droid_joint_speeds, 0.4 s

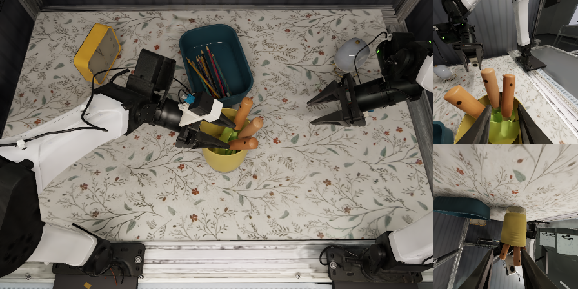R joints -1 103 74 -64 -53 77, 314 -173 140, -3 81 -59, -98 -13 -12, 43. L joints -24 91 55 -22 71 60, 237 27 180, -23 -93 -28, -97 25 -5, 43. Camera 0 37 726, 37 1 -93, 2 -100 -1

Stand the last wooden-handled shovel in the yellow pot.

[0.00, 0.00, 0.00, 0.00, 0.00, 0.00, 0.52, 0.33, 0.03, 0.37, -1.07, 0.12, 0.77, 0.53]
